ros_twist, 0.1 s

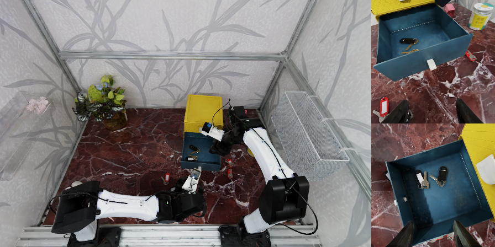R 324 -187 202, 20 48 -85, 92 -40 -1, 55. L 185 -95 135, 78 -35 -52, -44 -90 -6, 64. Camera -108 -49 898, 63 -1 -78, 0 -100 1

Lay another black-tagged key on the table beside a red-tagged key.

right_twist: {linear: {x: 0.001, y: 0.005, z: -0.002}, angular: {x: 0.00, y: 0.00, z: 0.00}}
right_gripper: {position: 0.056}
left_twist: {linear: {x: -0.008, y: -0.024, z: 0.014}, angular: {x: -0.09, y: -0.13, z: 0.32}}
left_gripper: {position: 0.064}
